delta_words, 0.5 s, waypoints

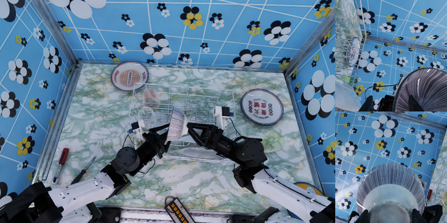R 78 587 256, -88 -15 45, -2 96 29, 48. L 16 639 268, 71 -2 70, -15 -98 13, 41. Camera 865, 1 88 47, 100 -1 0

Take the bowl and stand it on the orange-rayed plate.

R left 1 down 2 tipaway 0 close 43 L right 1 down 4 near 2 cw 1 tipleft 1 close 41
